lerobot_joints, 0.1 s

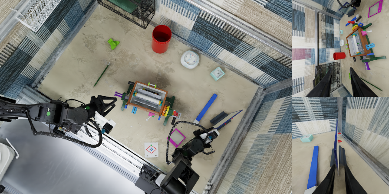R joints -10 98 18 65 15 4, 371 -414 84, 87 -41 -27, -43 -90 0, 24. L joints -64 58 65 -38 -28 61, 207 62 324, 75 -48 -46, -51 4 -86, 40. Camera 163 -126 1189, 16 9 -98, 53 -85 0
{"right_j1.pos": -9.8, "right_j2.pos": 97.9, "right_j3.pos": 17.5, "right_j4.pos": 65.0, "right_j5.pos": 15.3, "right_j6.pos": 4.5, "right_grip.pos": 26, "left_j1.pos": -64.4, "left_j2.pos": 57.8, "left_j3.pos": 65.2, "left_j4.pos": -37.9, "left_j5.pos": -27.7, "left_j6.pos": 60.6, "left_grip.pos": 45}

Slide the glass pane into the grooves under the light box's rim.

{"right_j1.pos": -10.4, "right_j2.pos": 101.5, "right_j3.pos": 20.2, "right_j4.pos": 66.9, "right_j5.pos": 13.4, "right_j6.pos": 3.2, "right_grip.pos": 25, "left_j1.pos": -64.4, "left_j2.pos": 57.8, "left_j3.pos": 65.2, "left_j4.pos": -38.0, "left_j5.pos": -27.7, "left_j6.pos": 60.6, "left_grip.pos": 44}
